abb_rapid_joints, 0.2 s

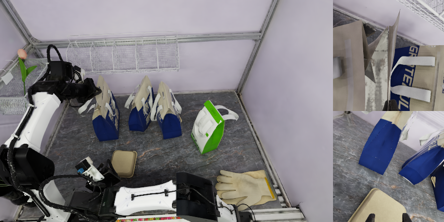R joints 86 120 93 -23 66 22, 193 171 182, 93 18 -31, 30 -87 39, 26. L joints -2 107 112 -50 21 -29, 499 227 287, 65 -39 -66, 9 -82 57, 1. Camera -88 -67 824, 64 -1 -77, -4 -100 -2
T_ROB_R: MoveAbsJ [85.9,119.8,93.2,-22.8,66.1,22.3], vmax, fine, tool0;
T_ROB_R: g_MoveTo 25.8;
T_ROB_L: MoveAbsJ [-1.6,106.6,111.9,-49.5,21.3,-28.8], vmax, fine, tool0;
T_ROB_L: g_MoveTo 0.9;

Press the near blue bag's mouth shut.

T_ROB_R: MoveAbsJ [81.2,120.2,96.1,-17.4,60.5,21.3], vmax, fine, tool0;
T_ROB_R: g_MoveTo 26.6;
T_ROB_L: MoveAbsJ [-1.4,105.4,110.5,-49.0,21.0,-29.7], vmax, fine, tool0;
T_ROB_L: g_MoveTo 0.0;
